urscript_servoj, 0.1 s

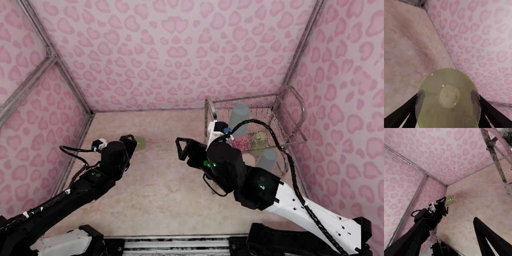R joints 61 56 67 -28 24 56, 222 -62 375, 79 56 -27, 20 -65 -74, 84. L joints -29 65 39 0 -29 -74, 351 204 202, 91 5 -40, 38 -46 80, 83. Camera -132 -77 875, 64 1 -76, -1 -100 -2
servoj([1.0642, 0.9732, 1.1659, -0.4829, 0.4273, 0.9841]) # right
rq_move(26) # right
servoj([-0.4981, 1.1339, 0.6827, -0.0022, -0.5031, -1.2967]) # left
rq_move(30) # left

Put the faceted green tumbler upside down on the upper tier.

servoj([1.1176, 1.0229, 1.0572, -0.2299, 0.4906, 1.1563]) # right
rq_move(24) # right
servoj([-0.6104, 1.0556, 0.6114, 0.1448, -0.5598, -1.3744]) # left
rq_move(141) # left
